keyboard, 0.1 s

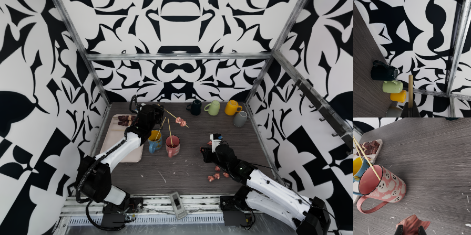R 154 746 367, -48 55 69, 86 45 24, 17. L -76 629 571, 32 26 91, 17 -96 21, 3. Camera 909, 1 78 62, 100 -1 0

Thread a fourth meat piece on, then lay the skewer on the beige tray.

R> a4 r11 w3 i2 e2 j3 x3 L> x3
